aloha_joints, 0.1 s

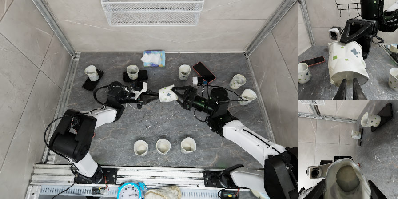R joints 22 84 39 32 -38 77, 347 -60 209, 49 85 -16, 0 -18 -98, 57. L joints -20 106 47 58 68 1, 337 24 194, 6 -100 0, -100 -6 1, 11. Camera 23 36 842, 42 3 -91, 2 -100 -2
[-0.348, 1.849, 0.825, 1.013, 1.180, 0.011, 0.12, 0.379, 1.459, 0.687, 0.561, -0.659, 1.349, 0.62]

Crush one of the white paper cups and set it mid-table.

[-0.377, 1.854, 0.852, 0.980, 1.141, 0.007, 0.11, 0.417, 1.499, 0.693, 0.604, -0.613, 1.370, 0.57]
